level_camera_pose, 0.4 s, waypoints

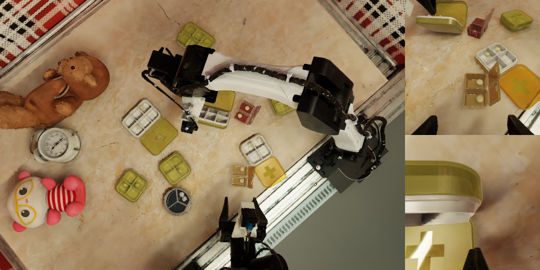R -10 822 187, 4 100 5, -97 3 24, 2. L 93 781 -103, 2 51 86, 100 2 -3, 64. Camera 862, 0 100 9, 100 0 0
R498705297504600505403503524002 L523695224502551586600502497064

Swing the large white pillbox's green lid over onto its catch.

R497698297507589544401500516000 L523695224502551586600502497065
